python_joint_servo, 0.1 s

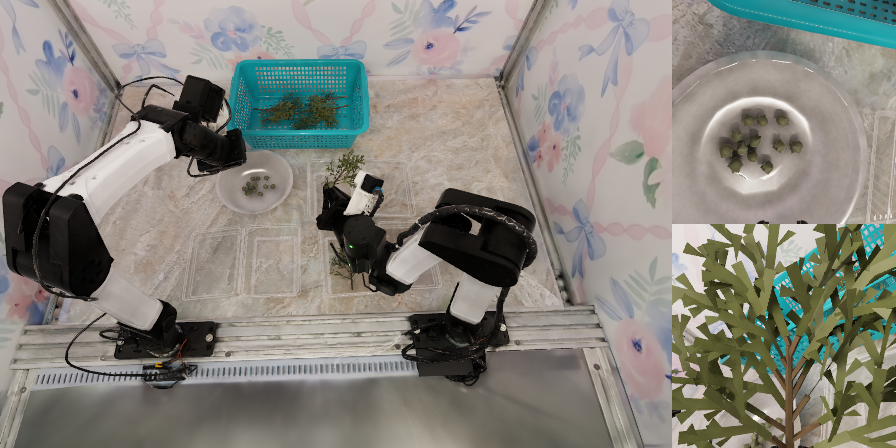R joints 60 97 20 72 40 43, 279 -44 136, 94 33 -8, 21 -75 -63, 7. L joints -20 91 73 -44 5 -29, 359 156 147, 39 -25 -89, 7 -95 30, 13. Camera -169 -39 838, 46 -2 -89, -4 -100 0
right.servo_j([1.046, 1.693, 0.349, 1.249, 0.702, 0.750])
right.gripper.move(0.007)
left.servo_j([-0.353, 1.587, 1.272, -0.773, 0.080, -0.511])
left.gripper.move(0.013)

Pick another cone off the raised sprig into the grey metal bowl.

right.gripper.move(0.000)
left.servo_j([-0.338, 1.614, 1.205, -0.650, 0.073, -0.371])
left.gripper.move(0.000)
